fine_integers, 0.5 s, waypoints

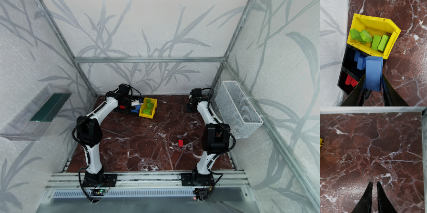R 447 -310 147, 45 -1 -89, 0 -100 1, 8. L 482 129 149, 40 -30 -87, -92 -16 -37, 32. Camera -119 -69 881, 63 -1 -77, -1 -100 0
44725,-31041,14748,30506,1,7271,792,48172,12898,14885,-22166,20070,-7912,3219

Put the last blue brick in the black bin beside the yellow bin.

44723,-31044,14747,30499,6,7302,708,54247,16030,12622,-21642,20279,-8447,774
